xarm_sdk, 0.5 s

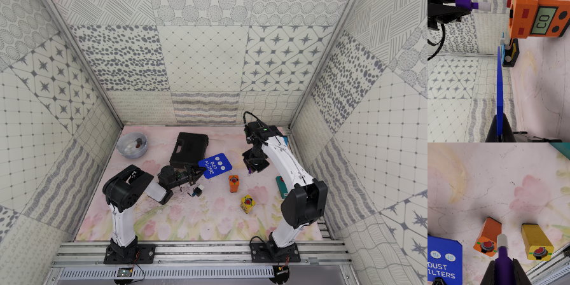R 297 -219 186, 2 3 -100, -83 -56 -3, 20. L 340 0 112, 43 -90 -4, -5 2 -100, 3. Camera -106 -40 878, 63 -1 -78, -1 -100 1
right.set_servo_cartesian([297.5, -218.7, 185.6, -178.1, 0.7, -55.8])
right.set_gripper_position(184)
left.set_servo_cartesian([339.8, 0.4, 111.8, -92.0, -2.0, -154.7])
left.set_gripper_position(28)

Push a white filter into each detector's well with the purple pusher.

right.set_servo_cartesian([293.5, -177.3, 200.7, -176.1, 0.5, -66.5])
right.set_gripper_position(53)
left.set_servo_cartesian([334.2, -5.9, 114.0, -90.0, -0.8, -156.7])
left.set_gripper_position(0)
